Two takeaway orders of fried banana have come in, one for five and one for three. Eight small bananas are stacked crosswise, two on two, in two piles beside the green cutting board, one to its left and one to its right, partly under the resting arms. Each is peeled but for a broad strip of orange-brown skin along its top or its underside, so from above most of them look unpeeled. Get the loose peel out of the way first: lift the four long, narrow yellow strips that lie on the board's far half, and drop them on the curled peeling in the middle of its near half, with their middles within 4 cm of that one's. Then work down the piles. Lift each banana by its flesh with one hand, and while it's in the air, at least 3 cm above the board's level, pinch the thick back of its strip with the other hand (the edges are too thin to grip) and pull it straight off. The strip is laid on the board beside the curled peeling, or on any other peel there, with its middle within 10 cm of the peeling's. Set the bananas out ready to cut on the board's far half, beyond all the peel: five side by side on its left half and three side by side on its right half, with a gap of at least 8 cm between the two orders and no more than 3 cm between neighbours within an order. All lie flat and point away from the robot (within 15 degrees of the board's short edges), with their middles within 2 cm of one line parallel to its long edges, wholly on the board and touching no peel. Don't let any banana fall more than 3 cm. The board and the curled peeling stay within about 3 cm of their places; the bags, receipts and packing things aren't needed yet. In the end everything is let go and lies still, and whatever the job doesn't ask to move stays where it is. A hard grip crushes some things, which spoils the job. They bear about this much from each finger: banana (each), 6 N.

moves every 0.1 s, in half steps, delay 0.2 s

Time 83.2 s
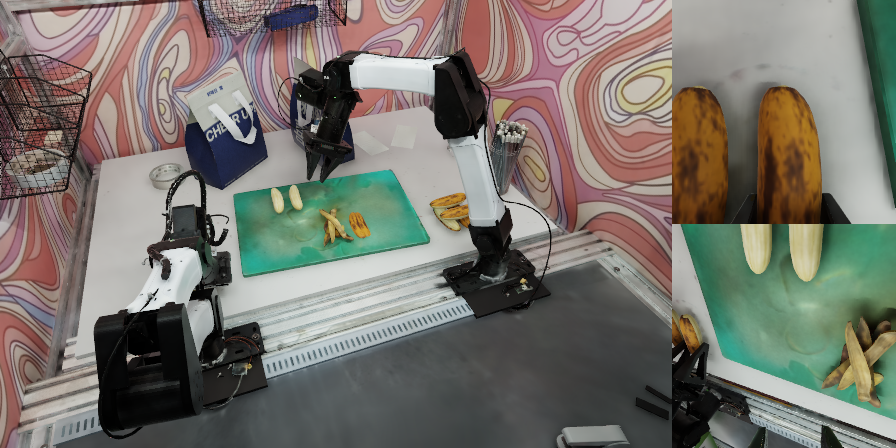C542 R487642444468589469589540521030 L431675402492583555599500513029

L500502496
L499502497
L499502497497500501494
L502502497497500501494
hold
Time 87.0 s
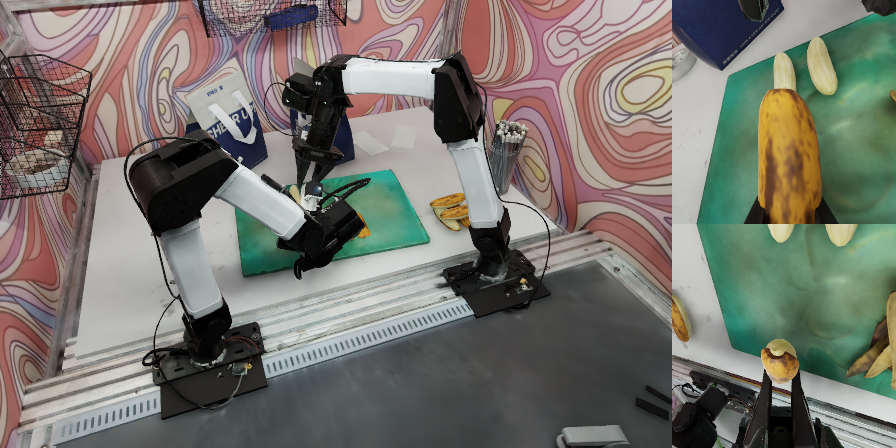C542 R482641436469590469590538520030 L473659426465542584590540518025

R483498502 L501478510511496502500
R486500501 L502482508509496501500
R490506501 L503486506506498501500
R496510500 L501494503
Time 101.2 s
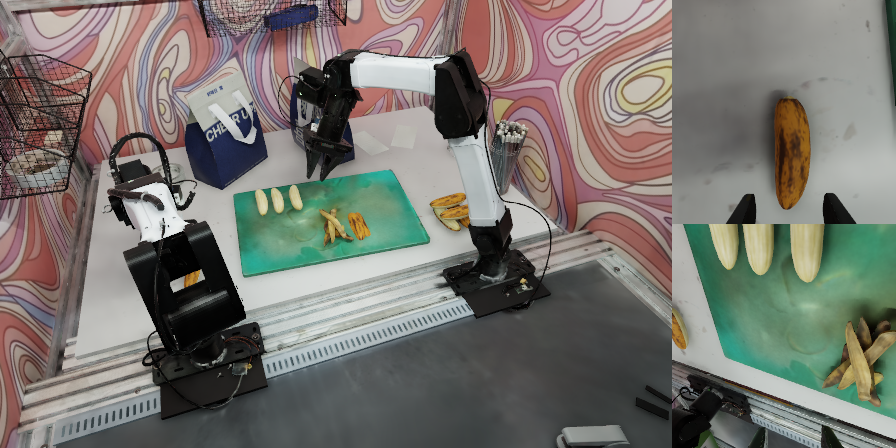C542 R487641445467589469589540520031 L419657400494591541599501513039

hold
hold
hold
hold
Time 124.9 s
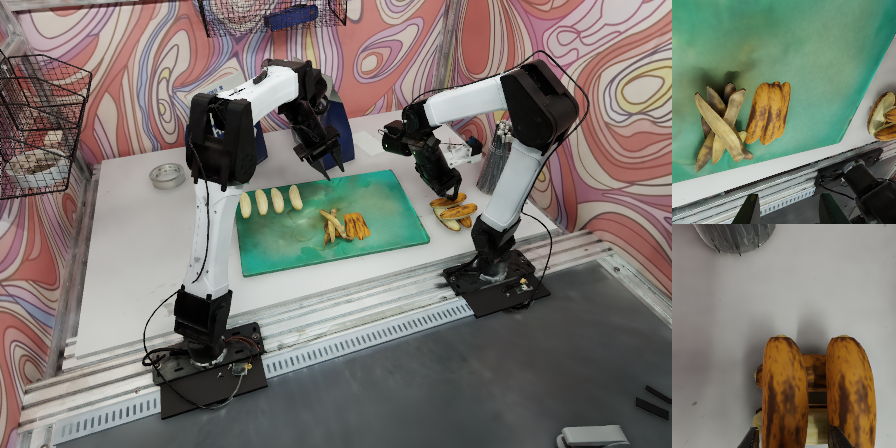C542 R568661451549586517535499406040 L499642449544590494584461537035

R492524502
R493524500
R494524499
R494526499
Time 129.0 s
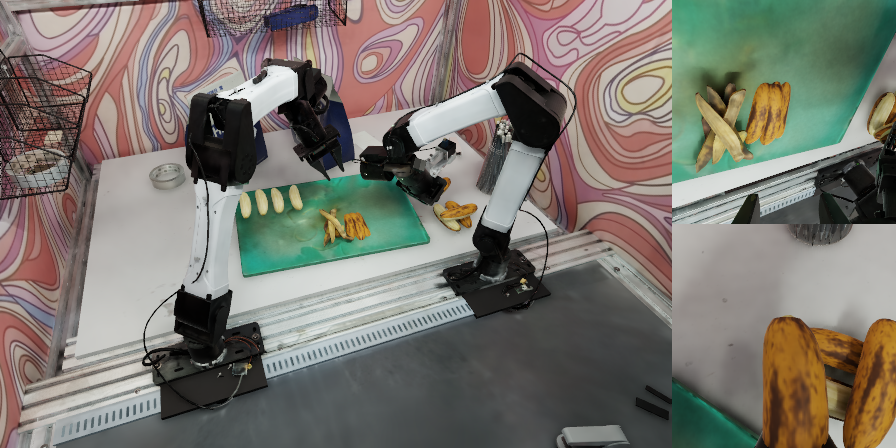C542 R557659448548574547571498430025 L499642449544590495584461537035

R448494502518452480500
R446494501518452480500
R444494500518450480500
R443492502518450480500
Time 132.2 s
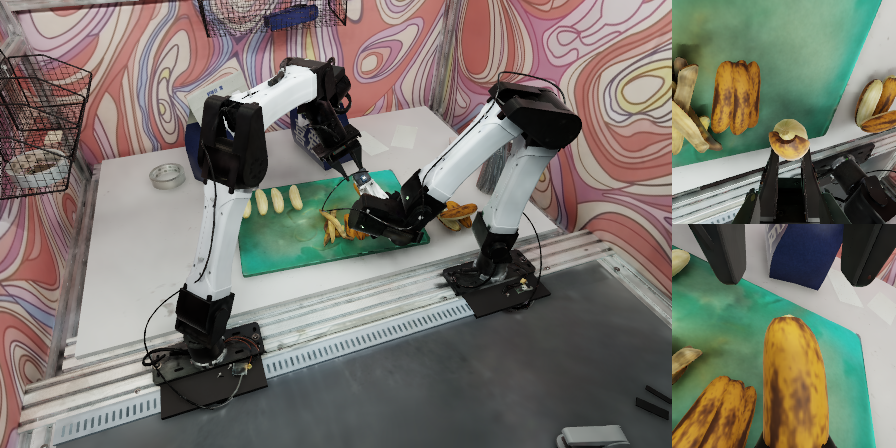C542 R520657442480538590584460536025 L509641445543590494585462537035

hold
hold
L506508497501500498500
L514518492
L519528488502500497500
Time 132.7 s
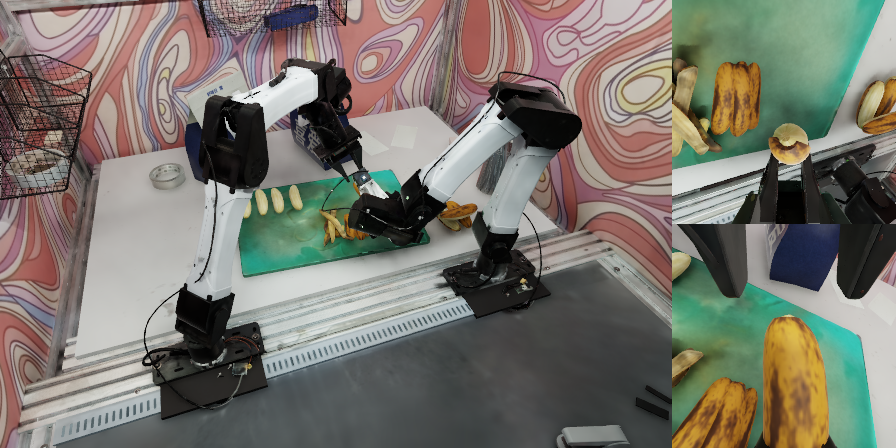C542 R520657442479538590584460536025 L510641446544590495585461537035

L517528482
L514516487
L511498493506498494500
L508490498507498492500
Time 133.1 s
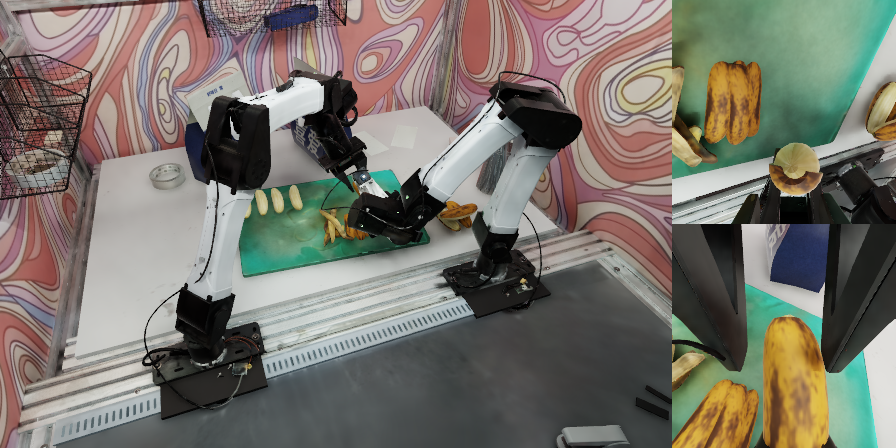C542 R519657442479538590585461536025 L513648443543590492585463537035

L505490499506498494500
L504492500505500496500
L504494500505500496500
L502496497
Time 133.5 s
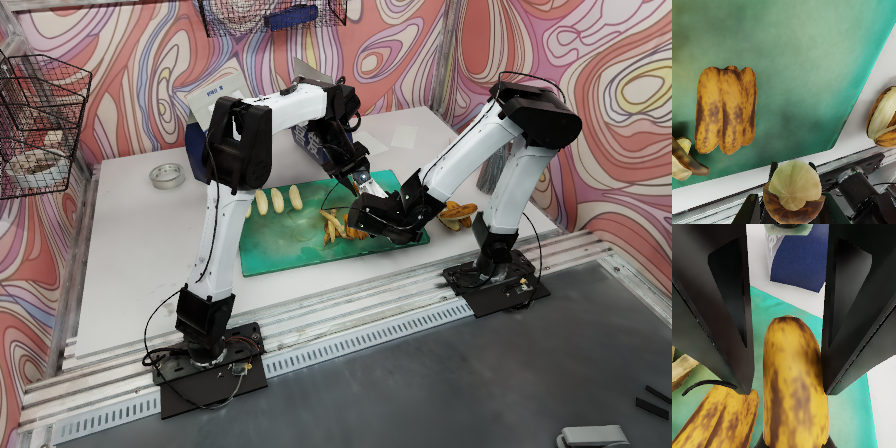C542 R519657442479538590585461536025 L514650444544590494584461537035

L499496495
L498496492
L496494491
L496494491
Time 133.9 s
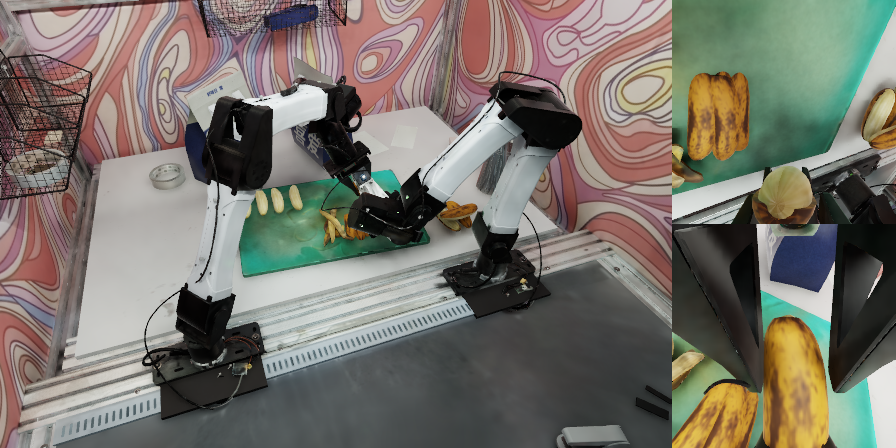C542 R520657442479538590584460536025 L515650445545589495584460536035

L495490493
L498484496
L499484497
L499490497
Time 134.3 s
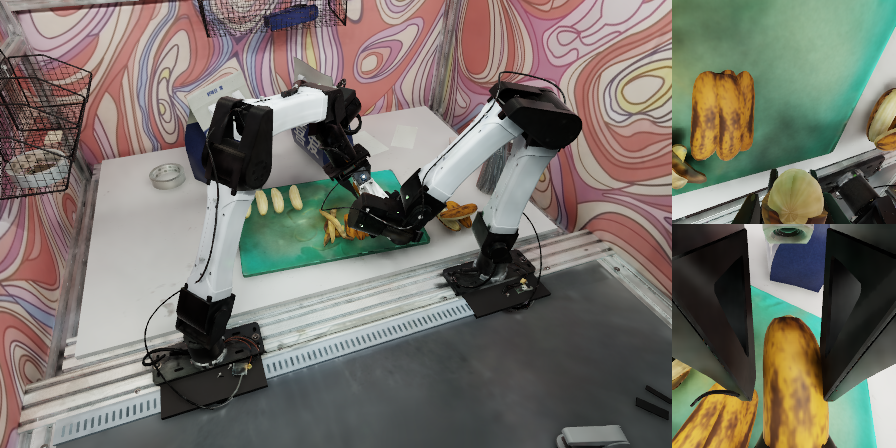C542 R520657442479538590584460536025 L515650444545589495584460537035

hold
L500504500
L500504500
L500504500
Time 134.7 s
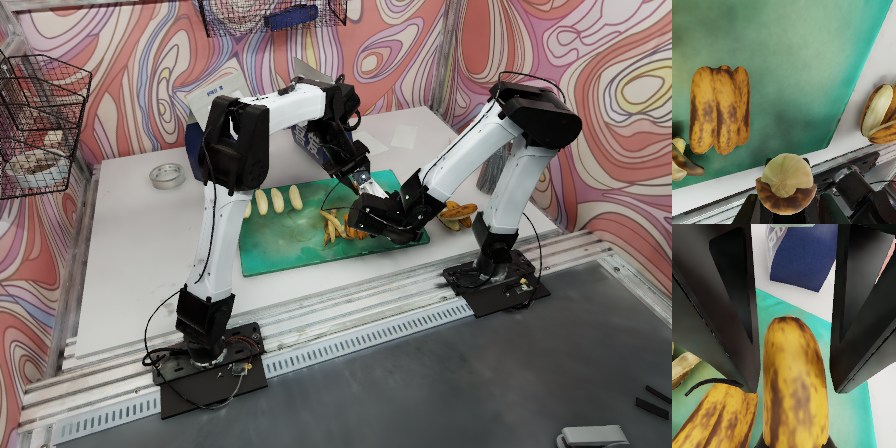C542 R519657442479538590584460536025 L515649444546589496584459536035

L500504500
L500504500
L500504500
L500504500
L500504500
L500504500
L500504500
L500504500
L500504500
L500504500
L500504500
L500504500
L500504500
L500504500498500499486
L500504500498500499486
L500504500499500502492
L500504500
hold
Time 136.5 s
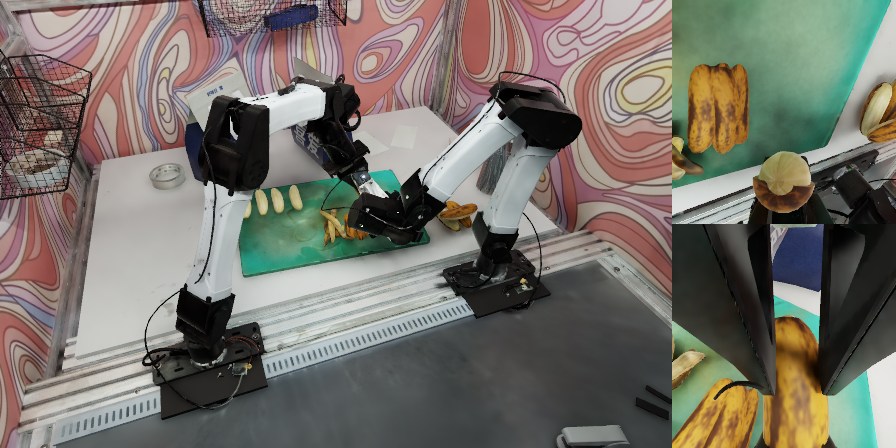C542 R519657442479538590584460536025 L515649444546589495584459536021

hold
L500496504503500499494
L500496504503500499494
L501496503
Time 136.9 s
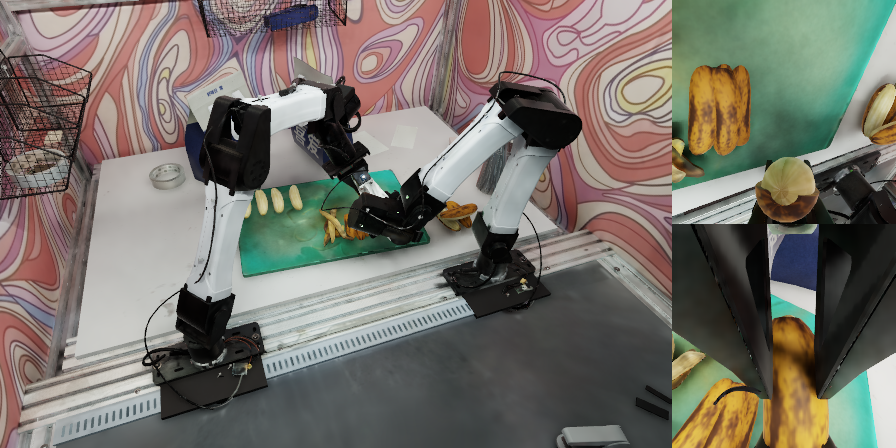C542 R519657442479538590584460536025 L515650444546589495584459537019

L501496503
L501496503
L499496502
L498492499
L498488496
L495480493
L493472492
L478452506
L464432518
R503504499 L448422526502502501500
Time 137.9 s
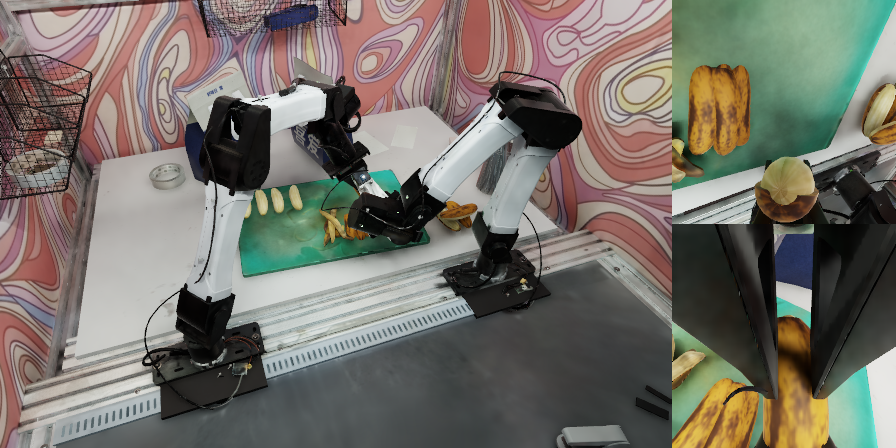C542 R519656442479538590585461536025 L515649443545589495584460537017

R504506500 L431436532500502504500
R503506511494504499500 L416488502491506516500
R501508519488506500500 L410530471486510524500
R497508526483506502500 L407548453485514530500
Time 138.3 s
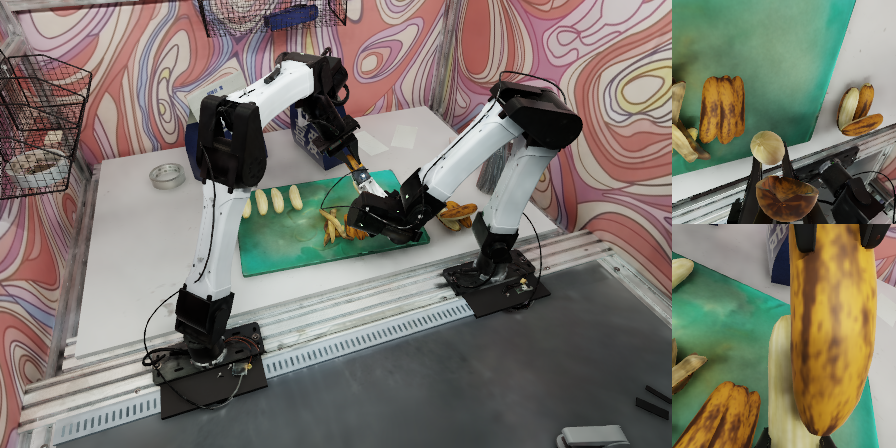C542 R519656443480539590585461536025 L505636450545589500583458536016

R491506532476508505500 L405544452489514531500
R486506536473508507500 L404522458497514529500
R483506537469508510500 L404508463503514527500
R484508535469506510500 L403506465503514527500
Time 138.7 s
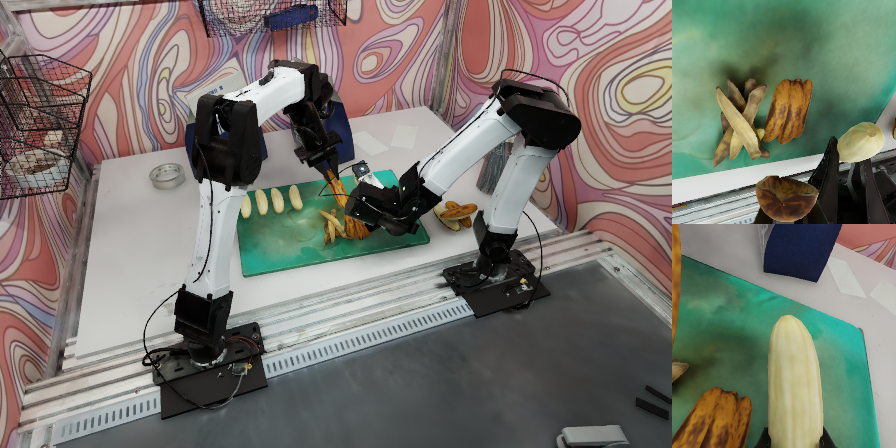C542 R519658449485547587588467533025 L492646444530595489590475535016

R485510533467504509500 L403512465501514526500
R484510532468504507500 L401520464500514528500
R483510534465504508500 L399522463499514530500
R480512535465504508500 L402520466499516530500
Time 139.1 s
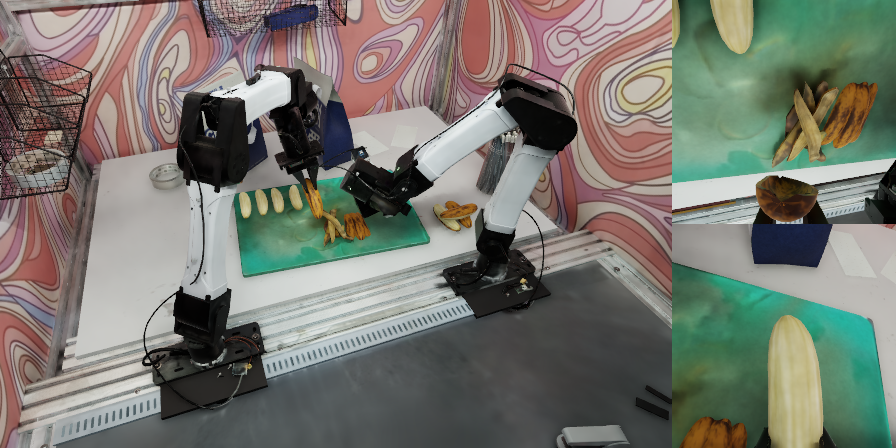C542 R519658455488557581592475532025 L481649440519597487594485531016

R484520532465504505500 L412514472501514526500
R484526535460506505500 L438504483503512518500
R484526539457506507500 L463496488506508510500
R482524547453508510500 L481490493506506506500
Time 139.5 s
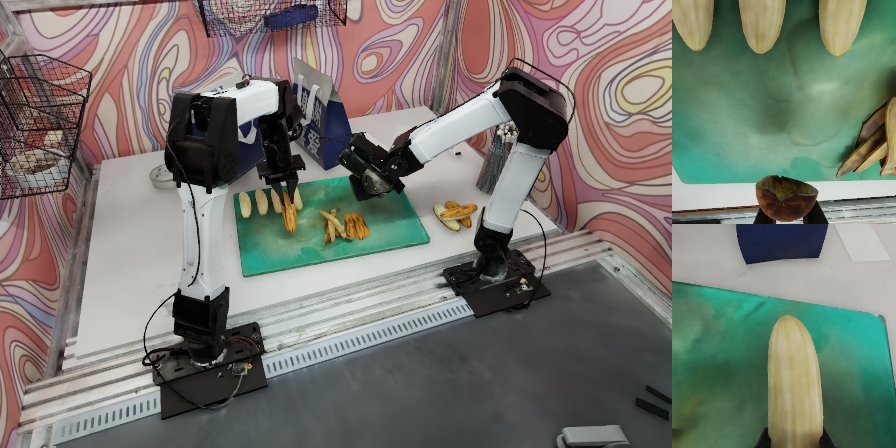C542 R517658462489569572594485529025 L468653436506599484596498527016

R480524546450510510500 L486490492503504502500
R480540530458506508500 L488490493
R484552512466502506500 L489490491
R491558499473500503500 L491490492
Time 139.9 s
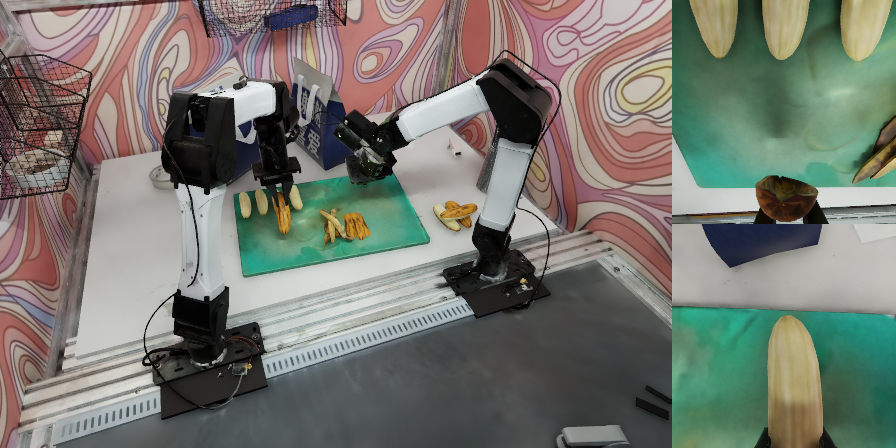C542 R515659472490581558597495523025 L467653436505599486597499525016

R492544498479500504500 L492494493
R490532501488502505500 L496498495
R487524502494500506500 L498502496
R487526502496500507500 L499502497
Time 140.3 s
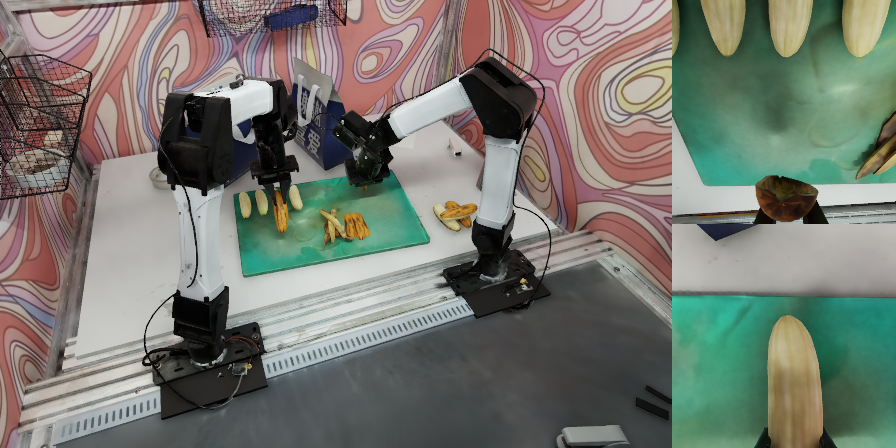C542 R516666472491587549597497523025 L466652436504599487597499524016

R489530503497500505500 L500502496
R493534500 L500502496
R496538500
R497534498
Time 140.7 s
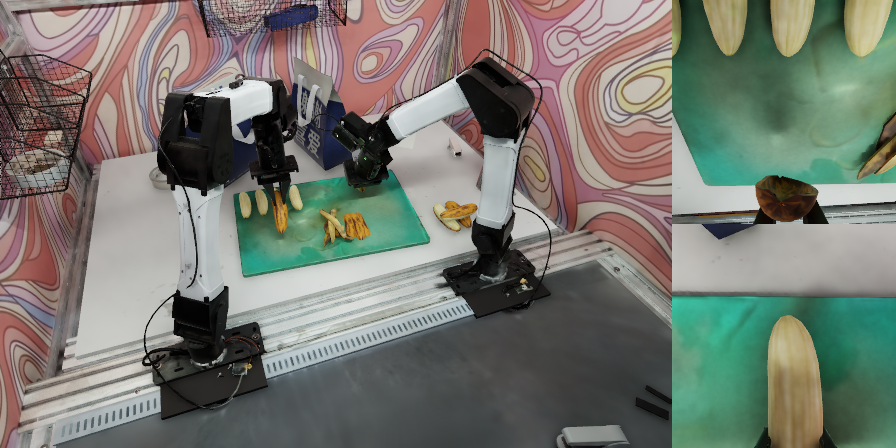C542 R515668472489586549597498524025 L466652436504599487597499524016

R496526500
R496520500
R496518500
R498518499
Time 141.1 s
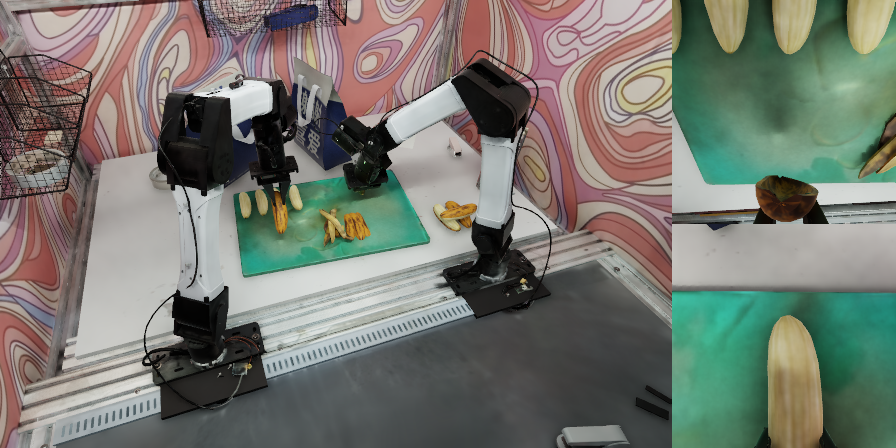C542 R514669472489586549597498524025 L466652435504599486597499524016

R498518499
R499518497
R501512498
R500504500
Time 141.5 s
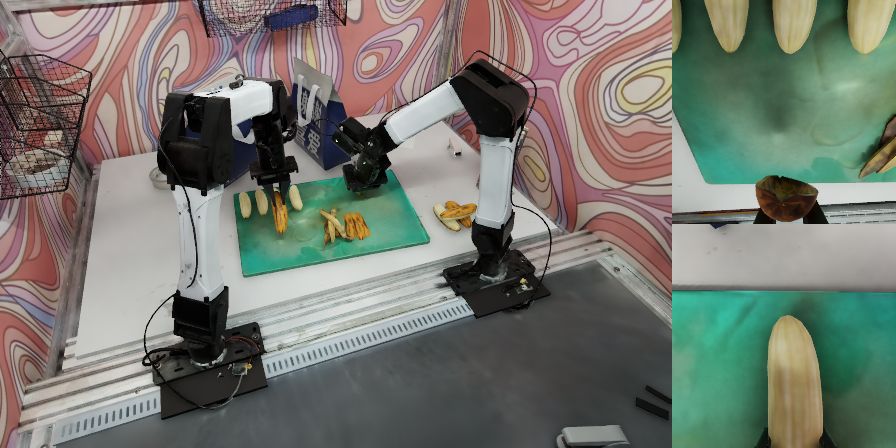C542 R514671472489587548597499524025 L466652435504599486597499524016

hold
hold
hold
hold
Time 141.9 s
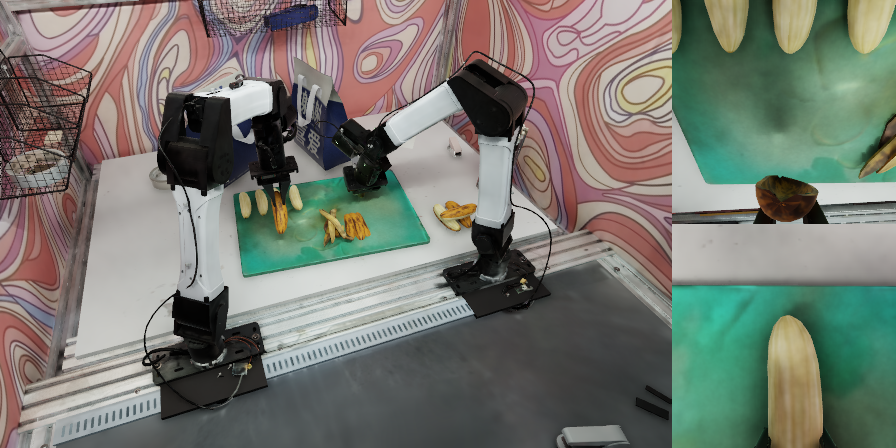C542 R514672472489587548597500523025 L466652435504599486597499524016

R500498500500500500511
R500498500500500500511
R500498500500500500507
hold
hold
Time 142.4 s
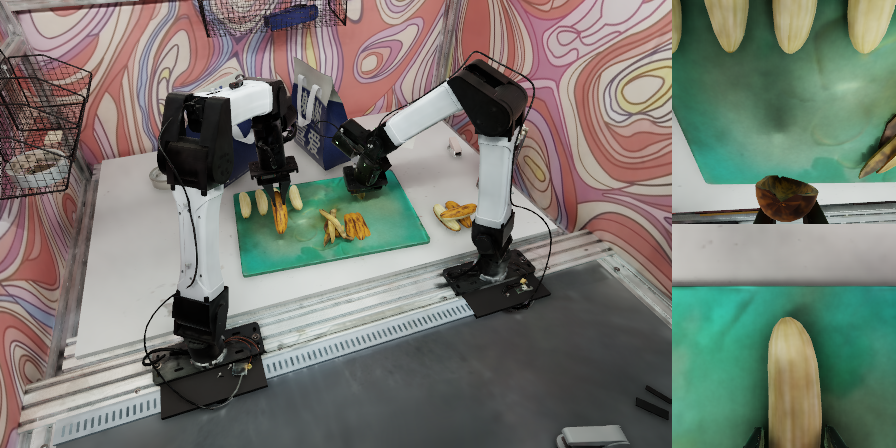C542 R514672472489587548597500523035 L466652435504599486597499524016

hold
R497480498
R496460495
R492436493 L523506509497500501500
R492416491 L548510516494500499500
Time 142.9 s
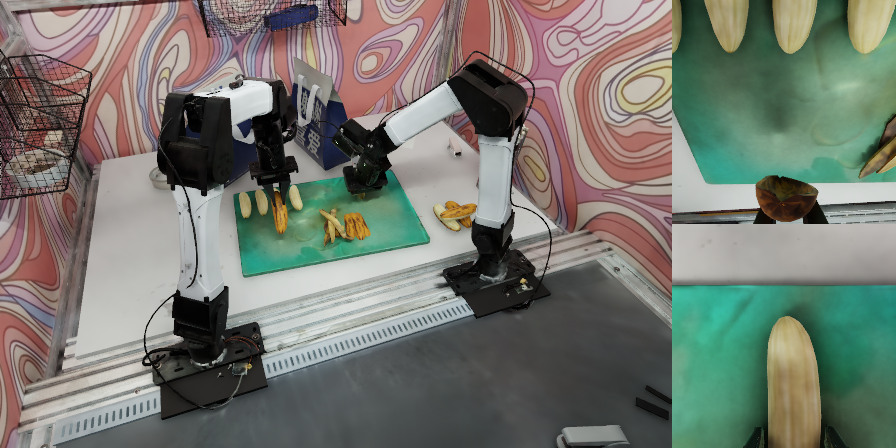C542 R514671472490588547597499523035 L466652435504599486597499524016

R500404484 L566528517489500498500
R509406473 L578544513486500496500
R512434472 L556538502488498497500
R528460472498512496505 L535540495489496496500
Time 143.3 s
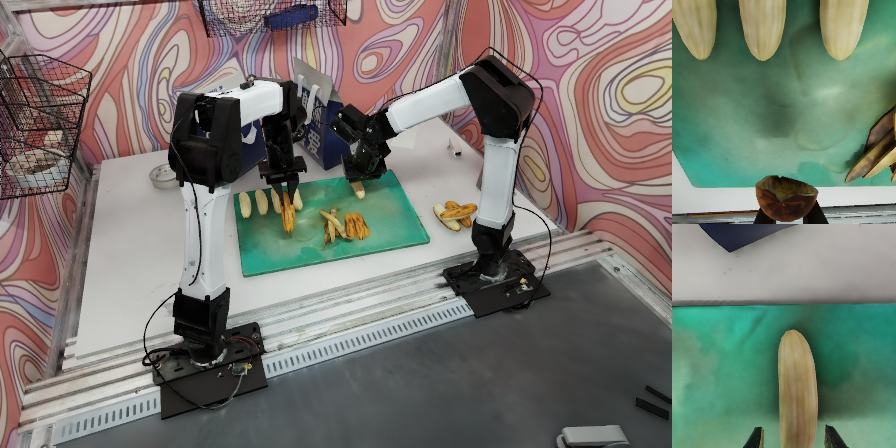C542 R513660472488587548597501522035 L473656437503598482598501522016

R541480473498524496505 L524542491491494495500
R557482468499536497500 L517536494496496495500
R567478467500544500500 L513530498497496498500
R577480463500550500500 L513516505
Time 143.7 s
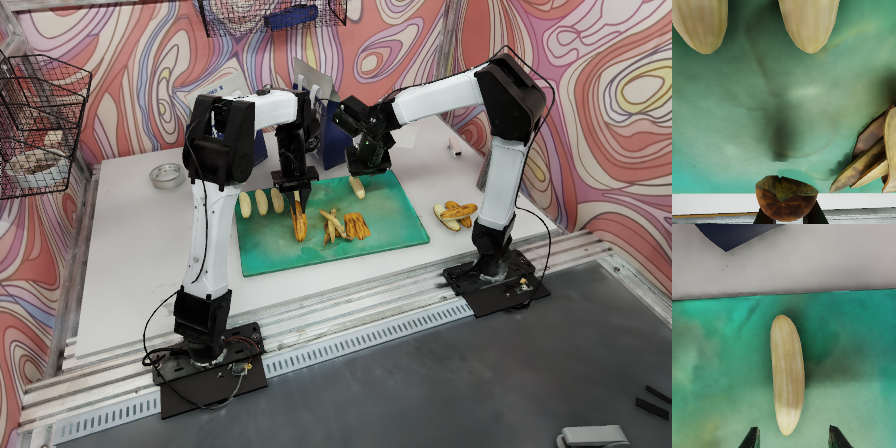C542 R517656468492588547599501514039 L477661435504597477597501523016

R581486464498552499500 L512512507
R584490463498554496500 L510512506
R585490461498554496500 L510512503
R585490461499554495500 L509510505
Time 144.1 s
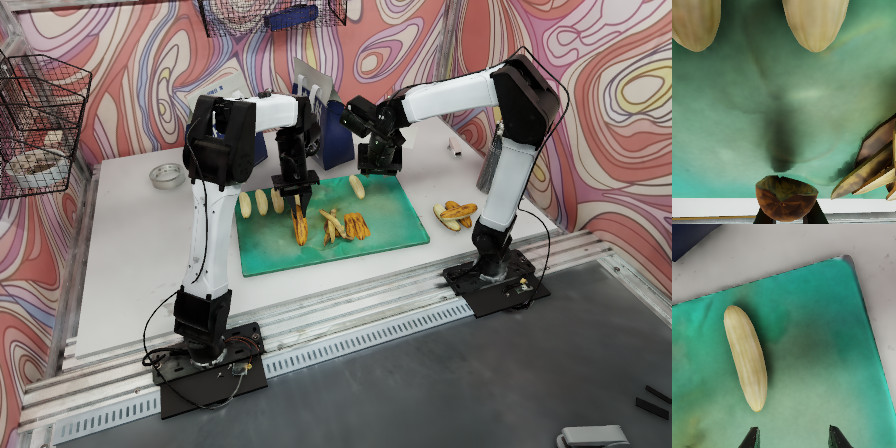C542 R526654464501589546599504489039 L477662435505597477597501524016

R587490460499554495500 L505504503
R589490461497556494500 L503500502
R592488461497556494500
R593488459497556494500
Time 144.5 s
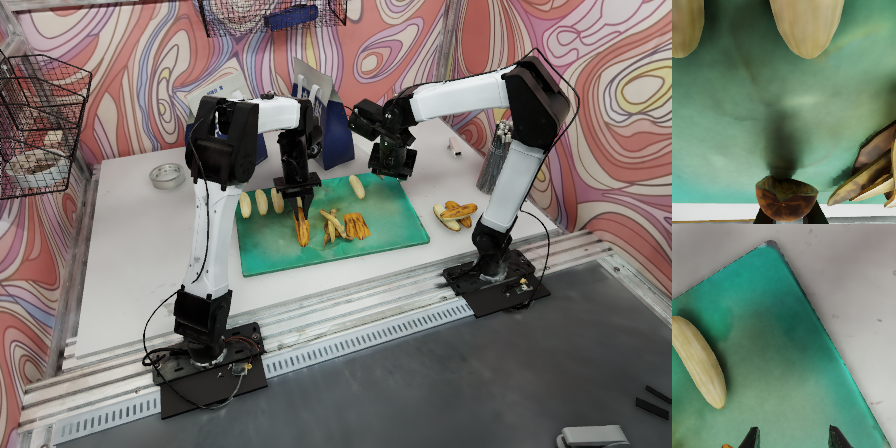C542 R536653459512590542593504464039 L478664435505597476597501524016

R597488459498556492500
R597488459498554492500
R596488458496554491500
R594488457495554493500
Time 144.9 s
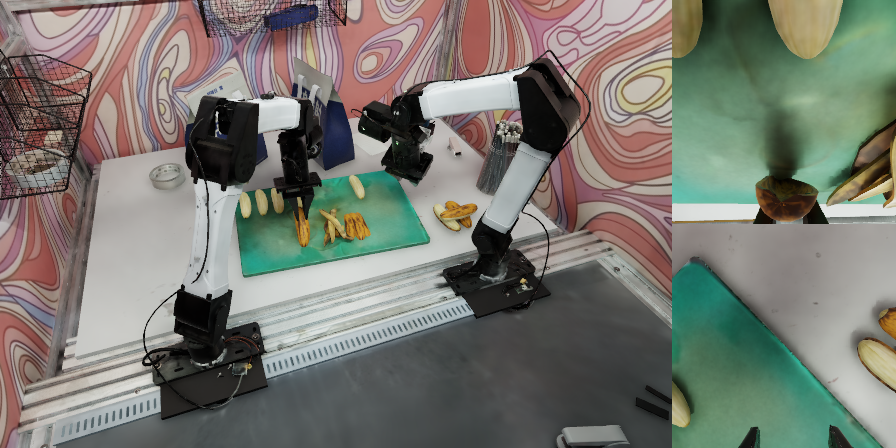C542 R547652454522591535578505437039 L478664435505597476597501524016

R592490456493554492500
R570492462493538492500
R564494461493534492500
R560494461492530493500
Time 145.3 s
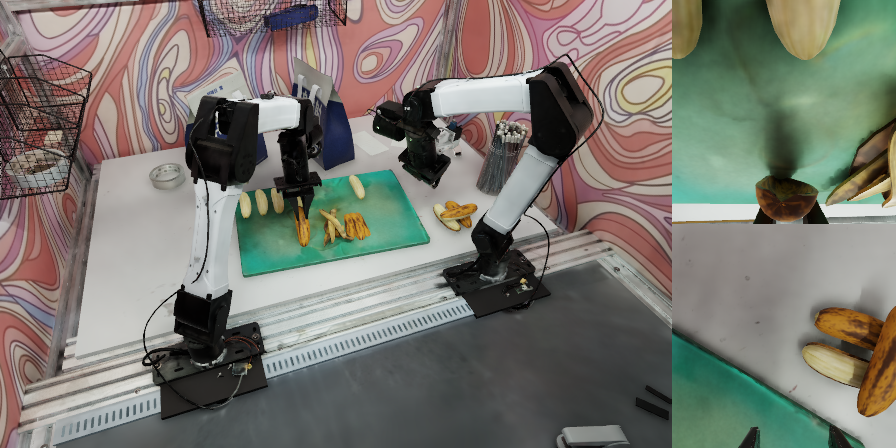C542 R556650451530591528561504421039 L478663435505597477597501524016

R562494460491530492500
R552494465491522492500
R545496466491518492500
R541498468491516492500
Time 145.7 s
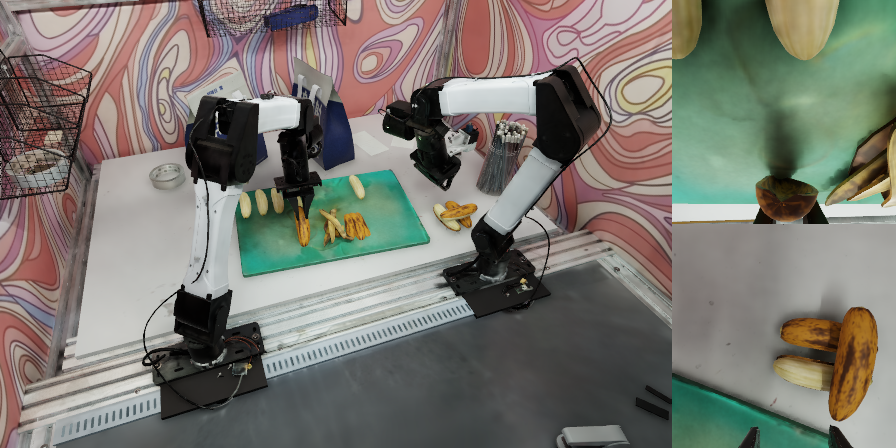C542 R562650449533592523549504413039 L478663435505597477597501524016

R541496468492514493500
R539496469492514493500
R539496469492514493500
R539496469491514492500
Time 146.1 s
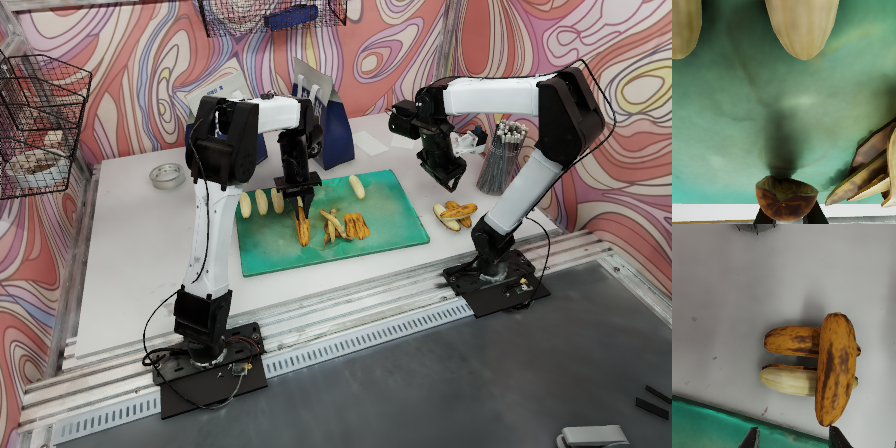C542 R565650447534592519541504409039 L478663435505597477597501524016

R536496470491510492500
R530496471491506492500
R525496473491502492500
R521496475491502492500
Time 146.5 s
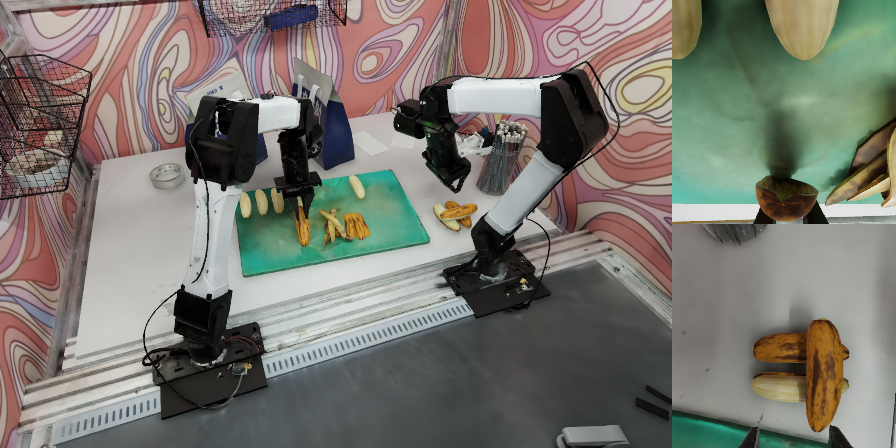C542 R567649446535592517536504407039 L478663435505597477597501524016

R520498477492500491500
R522498478493500492500
R521498480493500492500
R518496480492500493500
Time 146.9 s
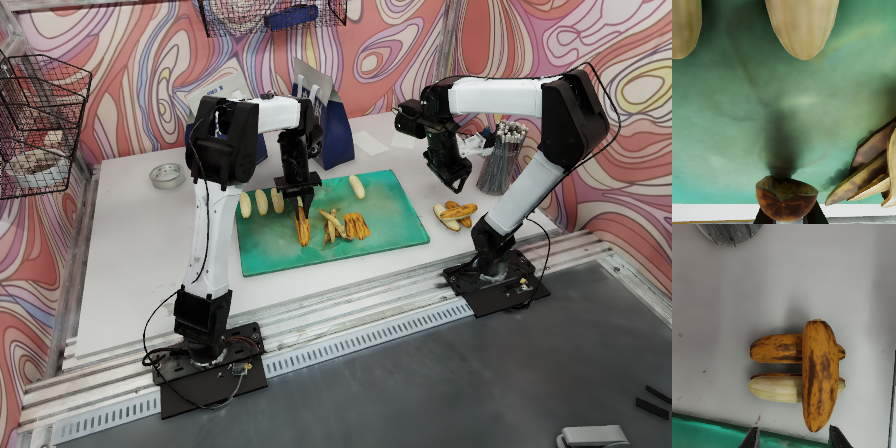C542 R568650445536592516536502407039 L478663435505597477597501524016

R511496488496500495500
R508498493
R504498498
hold
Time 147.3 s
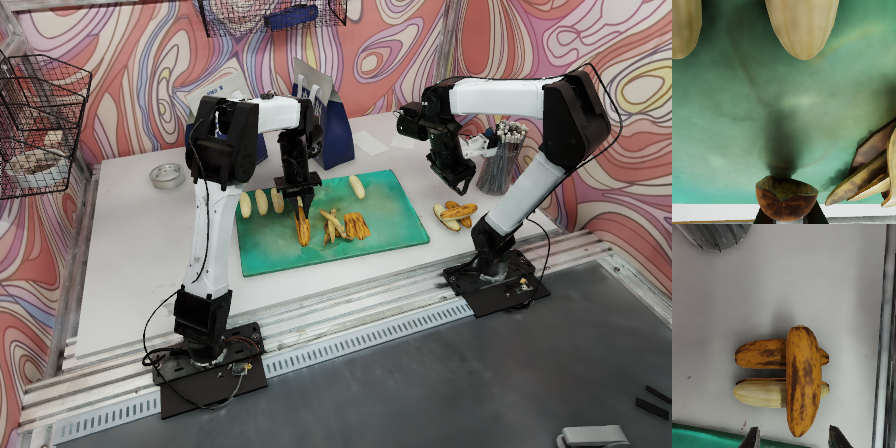C542 R570649443538592513535499407039 L478663435505597477597501524016

hold
hold
hold
R503524495501500498500 L500500500500500500515
R507548488502500497500 L500500500500500500515
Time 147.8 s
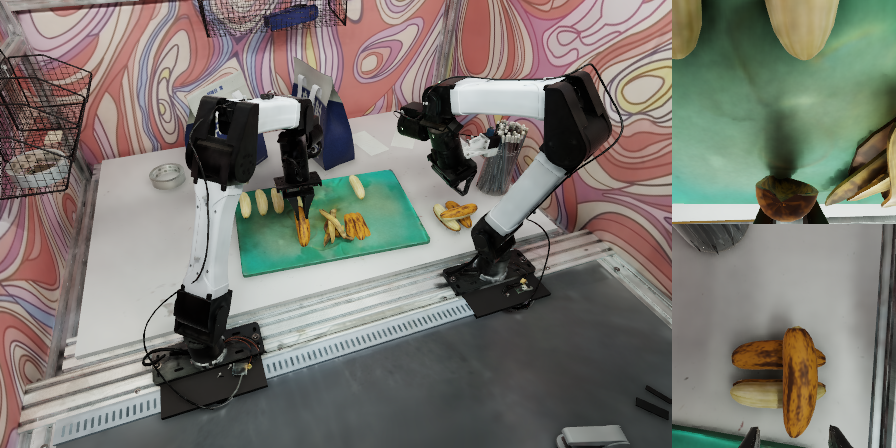C542 R570649443538592513535499407039 L478663435505597477597501524016

R503564490 L500478500500500500509
R493562500506500501500 L500460500
R483540513511500504500 L498462499
R481538517511498504500 L497464494
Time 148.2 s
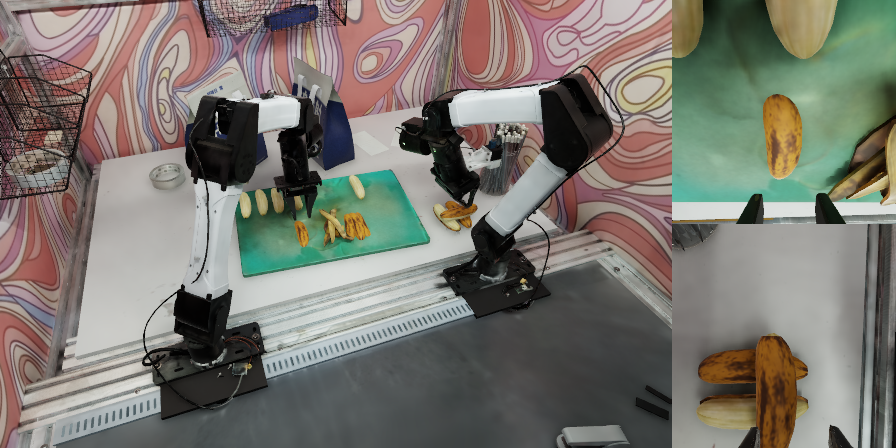C542 R573657439542590509534494406039 L478661436506597477597500524031

R481536517510498503500 L495468488
R485536514506498501500 L496468491
R487530515506498501500 L504472498500498496500
R487524515505498503500 L509478501501498494500
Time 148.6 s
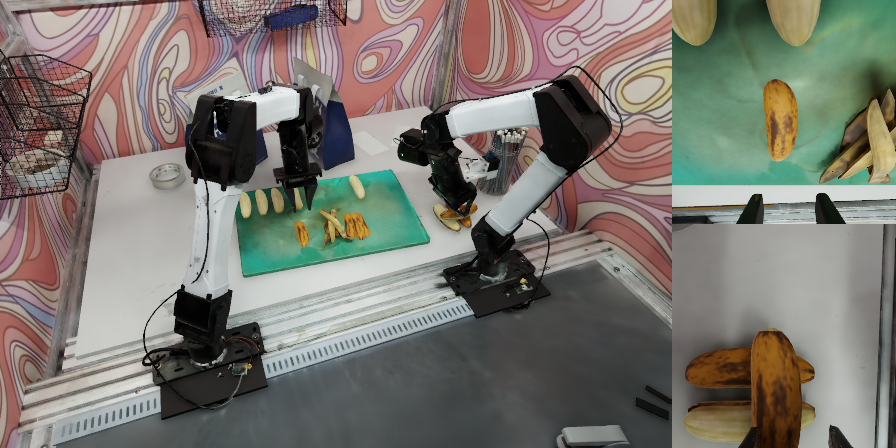C542 R572663439541591511534496406039 L479656436505597477597500524031

R489520512505498503500 L512482503502496492500
R490518510 L515482506503496490500
R490520510 L517484507502496489500
R491522508 L518484508504496489500
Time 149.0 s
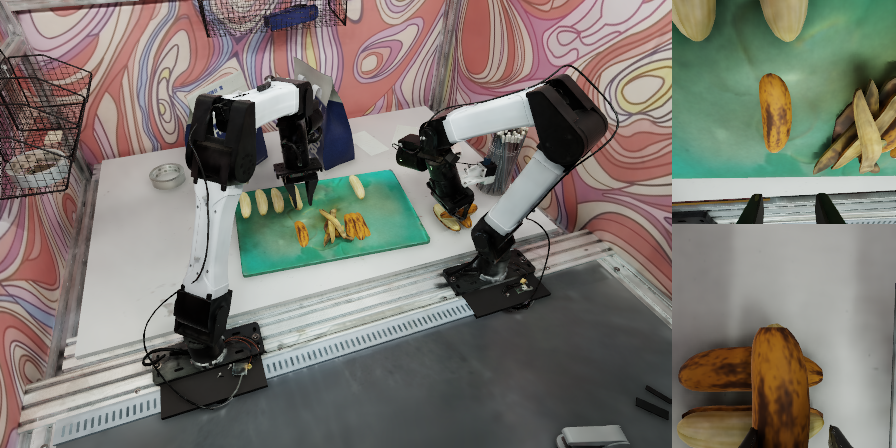C542 R572666439540591512534498406039 L480654437508597478597498525031

R491518508 L515488506503496490500
R491510508 L509494501501496494500
R491506508 L508494502501496494500
R492506507 L505494503
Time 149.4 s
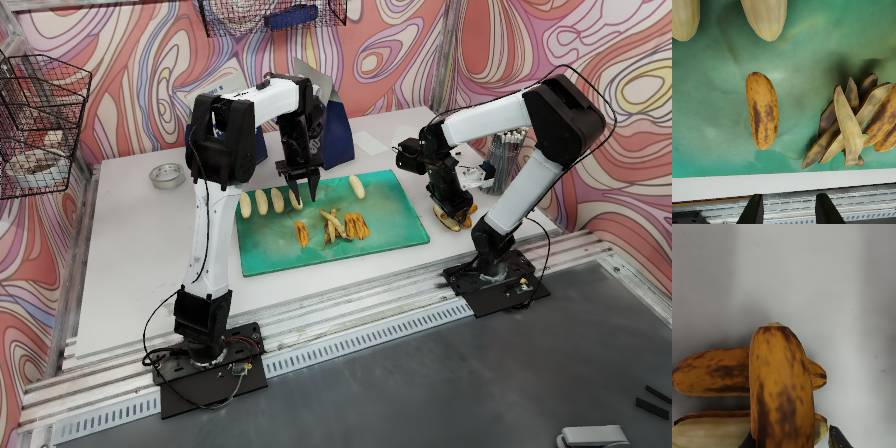C542 R572668440540591513534498406039 L481653438511597479596494526031

R492506507 L505494503
R492504507 L502496504
R493504505 L502496504
R495502504 L501496505
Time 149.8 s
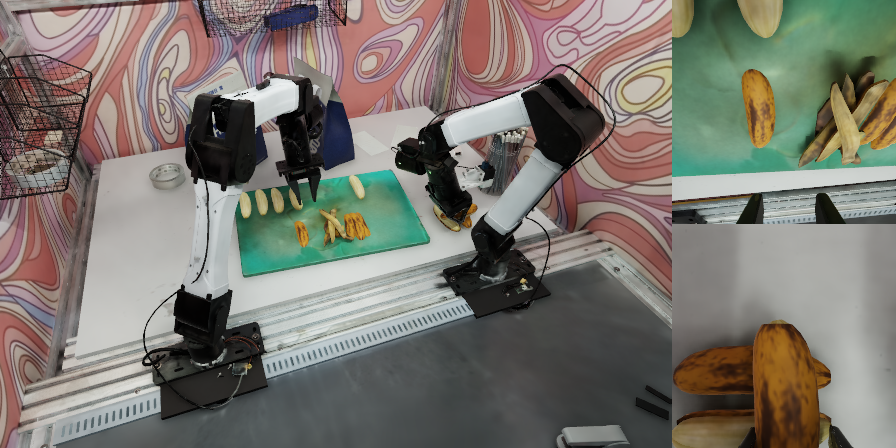C542 R571668440540591513534498406039 L482653438513597478596493526031

R498500503 L501496503
L499496502
L500496500
hold
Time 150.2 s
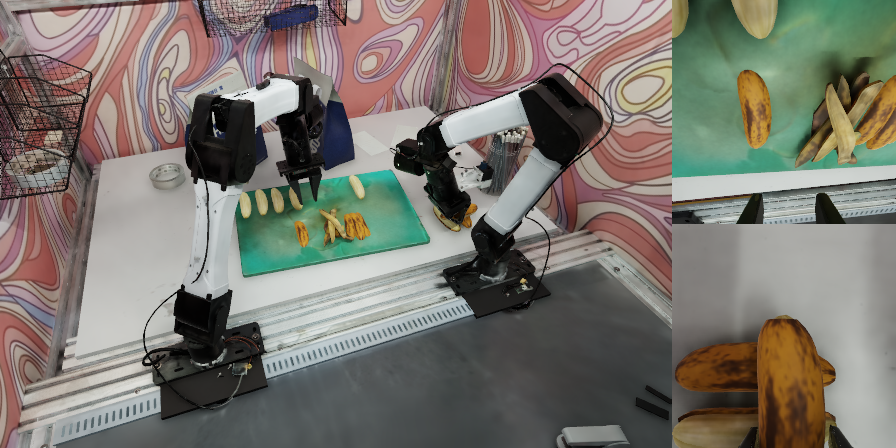C542 R571668440540591513535499406039 L483652438514597479596492527031

hold
hold
L498504499
hold
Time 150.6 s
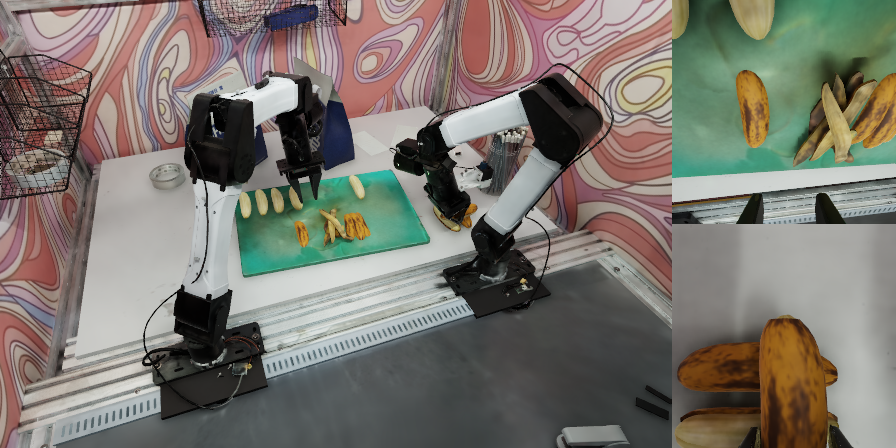C542 R571668440539591514535499406039 L483652438514597480596492527031

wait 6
R500500500501500498490
R500500500500500500490
R500500500500500500493
hold
hold
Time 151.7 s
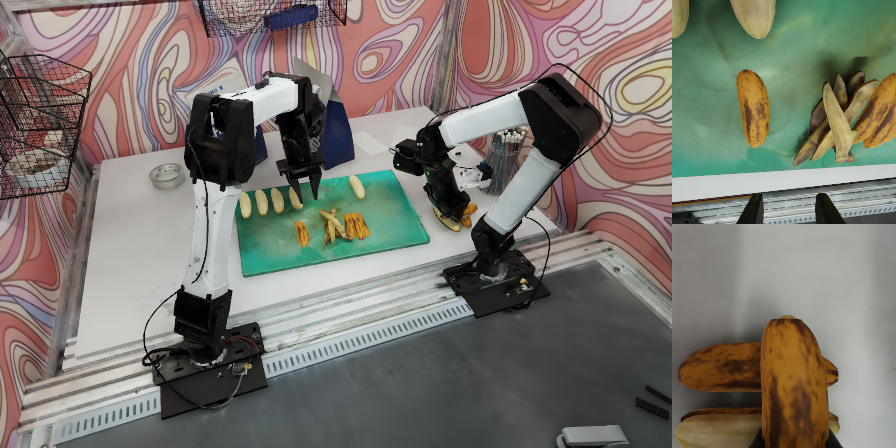C542 R571669441540591514535499406030 L483652438514597480596492527031

hold
R500500500500500500494
R500500500500500500494
hold
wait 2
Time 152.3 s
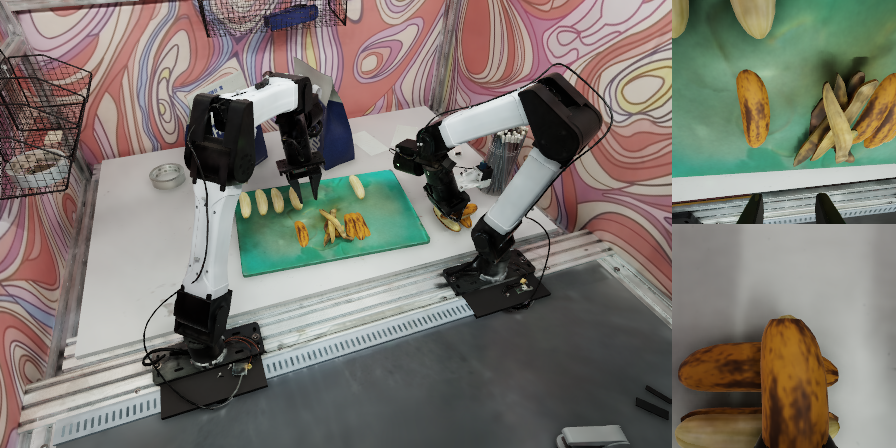C542 R571669441540591514535499406025 L483652438514597480596492527031

hold
R506474501
R511446504
R500436504504486493500
R489436503507474488500
R480460495509462477500
R473476494510458475500
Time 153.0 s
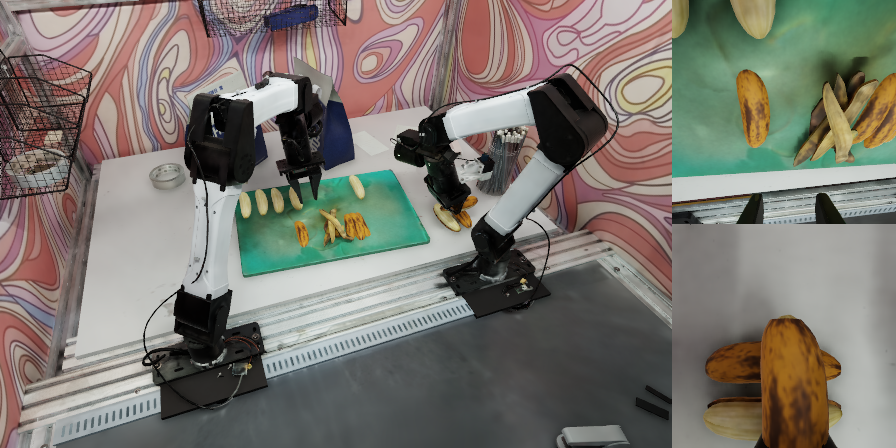C542 R569662442539590519539502408025 L483652438514597480596492527031

R470484499515458474500
R467486504517460475500
R465486508520460477500
R463484511520460477500
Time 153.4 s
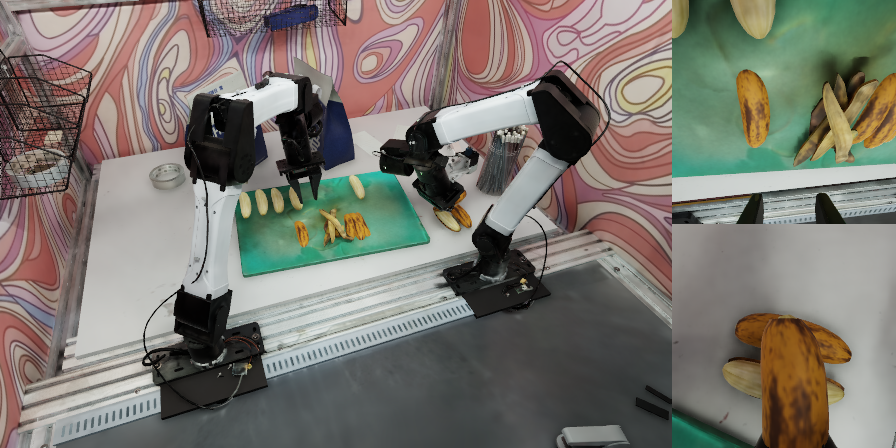C542 R562660440542584535563500422025 L483652438514597480596492527031

R461484512521460480500
R455484513523458481500
R452486511522456482500
R449486512522456482500
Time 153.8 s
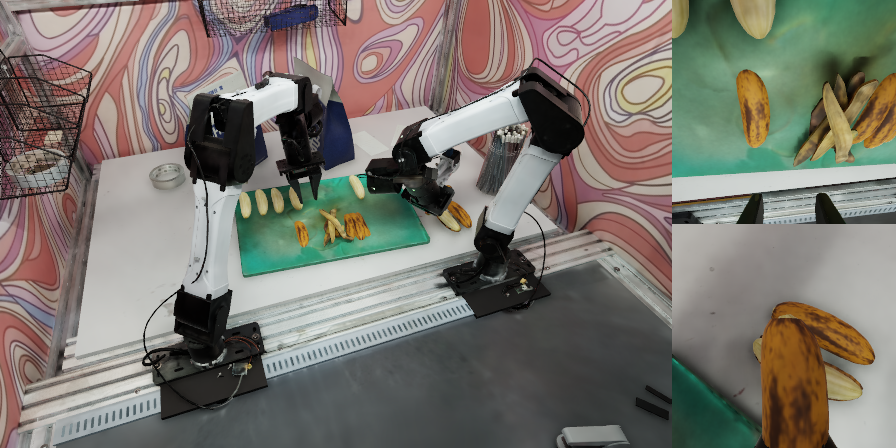C542 R556660440542576550579498438025 L483652438514597480596492527031

R448486514523454481500
R446484513521454480500
R444484514521452480500
R444484514521452480500
